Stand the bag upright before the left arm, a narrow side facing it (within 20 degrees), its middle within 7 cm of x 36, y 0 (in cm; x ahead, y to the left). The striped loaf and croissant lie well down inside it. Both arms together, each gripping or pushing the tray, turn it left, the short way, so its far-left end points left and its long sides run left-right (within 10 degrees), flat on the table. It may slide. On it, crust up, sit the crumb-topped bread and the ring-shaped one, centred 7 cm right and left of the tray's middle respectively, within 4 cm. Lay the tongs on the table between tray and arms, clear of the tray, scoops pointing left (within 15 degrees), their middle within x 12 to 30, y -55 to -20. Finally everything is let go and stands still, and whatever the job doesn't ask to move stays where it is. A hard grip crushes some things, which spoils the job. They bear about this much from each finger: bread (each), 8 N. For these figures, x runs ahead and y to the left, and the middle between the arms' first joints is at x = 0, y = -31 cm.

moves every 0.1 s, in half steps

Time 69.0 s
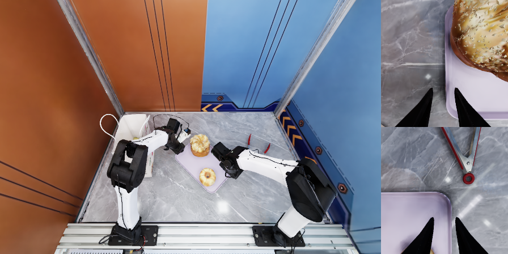C550 R550690335524593528569504428039 L479692370526593527569501428037

R514544491493498494500 L499532487
R516546486492498493500 L497536484493498503500
R516540486492498493500 L497530484493498503500
R515534489492498493500 L498524486495498503500
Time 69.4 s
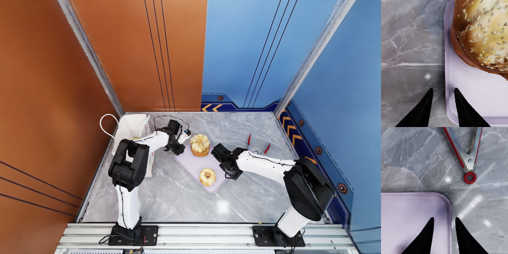C550 R550692335524593528569504428039 L479695370526593526569501428037

R513530490492498493500 L498518486
R513530490492498493500 L497514488
R513530490492498493500 L496516486495498503500
R513528490492498493500 L496514486495498503500
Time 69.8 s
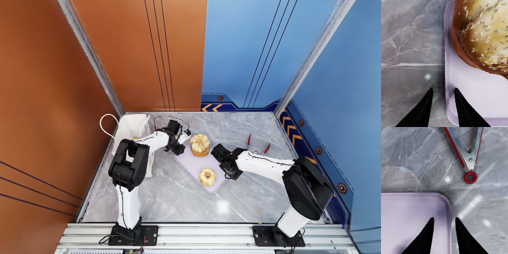C550 R550694335524593527569503428039 L479695370526593526569501428037

R513524490492498493461 L496514486495498503462
R509514496496500495461 L497512488496498502462
R504504500499500498484 L497506495498498501485
R503504501500500500495 L494508496499498503492
